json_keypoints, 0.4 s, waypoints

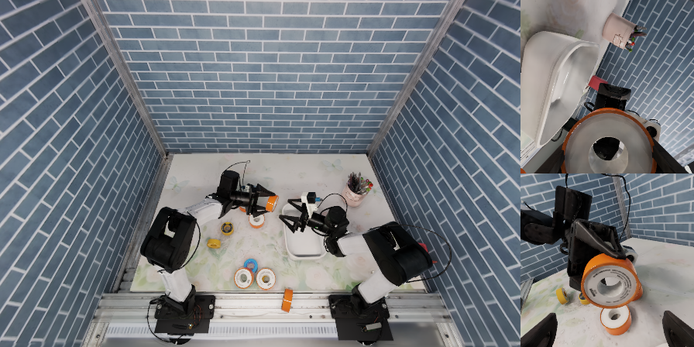R 304 -60 161, 44 90 -1, 86 -42 -27, 93. L 336 4 161, 2 -97 -26, 47 -22 86, 70. Camera -115 50 901, 63 -1 -78, 0 -100 1
{"right": {"points": [252.0, -168.4, 162.7, 255.6, -36.6, 176.3, 353.2, -84.4, 145.9]}, "left": {"points": [333.2, 120.3, 192.3, 357.0, -5.4, 199.9, 314.9, 14.3, 122.7]}}

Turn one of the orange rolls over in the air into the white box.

{"right": {"points": [260.4, -152.2, 162.3, 263.8, -20.4, 176.0, 361.5, -68.0, 145.6]}, "left": {"points": [333.4, 120.2, 192.7, 347.7, -1.1, 182.9, 324.6, 9.8, 140.4]}}
